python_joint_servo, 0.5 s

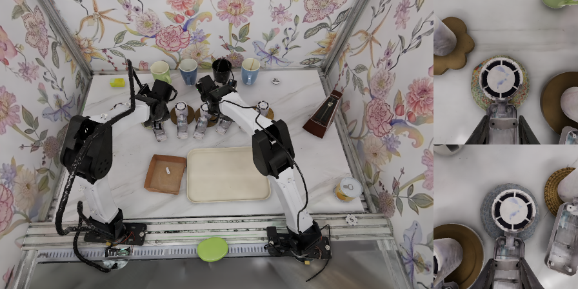R joints 37 138 124 -57 27 52, 478 -44 77, 50 -21 -84, -35 -94 3, 27. L joints -18 109 76 -32 -24 -41, 439 243 78, 49 28 -83, 49 -87 -1, 27. Camera -137 -41 878, 50 3 -87, 7 -100 0
right.servo_j([0.649, 2.416, 2.167, -1.000, 0.472, 0.908])
right.gripper.move(0.027)
left.servo_j([-0.313, 1.902, 1.327, -0.566, -0.423, -0.719])
left.gripper.move(0.027)

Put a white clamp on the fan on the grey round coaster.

right.servo_j([0.634, 2.432, 2.146, -0.949, 0.514, 0.939])
right.gripper.move(0.000)
left.servo_j([-0.311, 1.909, 1.313, -0.553, -0.425, -0.714])
left.gripper.move(0.000)
